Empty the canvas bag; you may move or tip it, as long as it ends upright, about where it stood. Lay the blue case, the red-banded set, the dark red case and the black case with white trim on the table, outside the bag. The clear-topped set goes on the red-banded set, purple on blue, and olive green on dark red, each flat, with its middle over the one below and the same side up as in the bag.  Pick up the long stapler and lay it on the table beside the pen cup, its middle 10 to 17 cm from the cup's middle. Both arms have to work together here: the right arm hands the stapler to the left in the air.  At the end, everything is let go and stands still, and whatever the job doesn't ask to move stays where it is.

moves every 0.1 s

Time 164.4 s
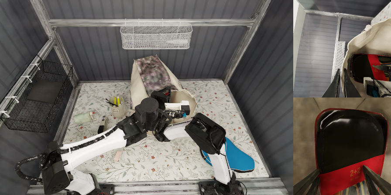C550 R506666396493490599600498507094 L524618363546499589511599496008

R518528500492507499500
R520528498492507498500
R524528494491509498500
R528527491490510497500
R532525487489512496500
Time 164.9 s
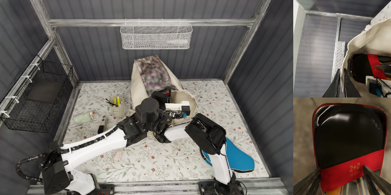C550 R507668395493492599600503507094 L524619363546499589510599496008

R535520485490513496500
R536517483490514496500
R537517482490514496500
R537517481490514495500
R537516481491513494500
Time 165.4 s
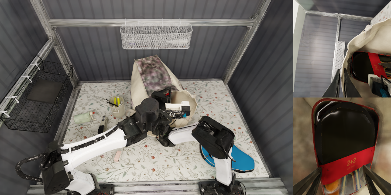C550 R512667388496496600600506504094 L524619363547499588510599496008

R536516481491513494500
R535516482491513494500
R532516484492512494500
R531516487493512494500
R528516491494511494500
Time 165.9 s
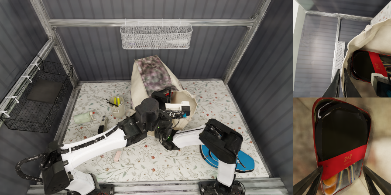C550 R515666383499499600600506501094 L524619363547499588510599496008

R527515494494511494500
R524515495495510494500
R522514495495509494500
R516513494496506493500
R511511492497504492500
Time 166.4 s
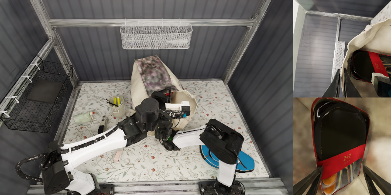C550 R516667383499499600600506501094 L524619363547499588510599496008

R503508490498500491500
R498506490499498491500
R494505490499496492500
R492504490500494493500
R489502490500493495500
